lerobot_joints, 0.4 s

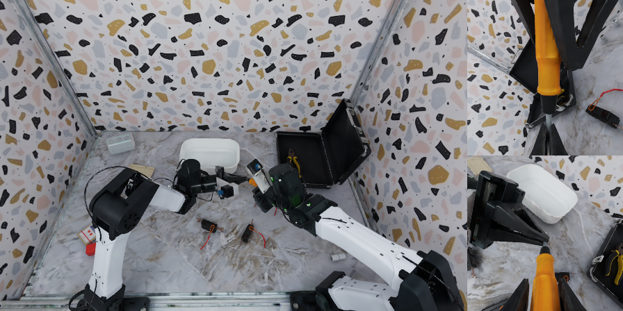R joints 34 66 44 -15 4 -11, 303 -119 191, 71 37 -60, 59 -78 22, 29. L joints -34 121 58 59 47 56, 359 -78 154, 18 -98 -3, -61 -8 -79, 5. Camera -145 -12 855, 66 -4 -75, -3 -100 3
{"right_j1.pos": 33.7, "right_j2.pos": 65.9, "right_j3.pos": 44.0, "right_j4.pos": -14.9, "right_j5.pos": 4.5, "right_j6.pos": -11.3, "right_grip.pos": 30, "left_j1.pos": -33.8, "left_j2.pos": 121.4, "left_j3.pos": 57.9, "left_j4.pos": 59.4, "left_j5.pos": 47.3, "left_j6.pos": 56.0, "left_grip.pos": 5}

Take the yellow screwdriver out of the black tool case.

{"right_j1.pos": 33.3, "right_j2.pos": 65.7, "right_j3.pos": 44.3, "right_j4.pos": -14.3, "right_j5.pos": 3.8, "right_j6.pos": -11.5, "right_grip.pos": 28, "left_j1.pos": -33.7, "left_j2.pos": 121.5, "left_j3.pos": 58.3, "left_j4.pos": 58.5, "left_j5.pos": 48.0, "left_j6.pos": 56.1, "left_grip.pos": 0}
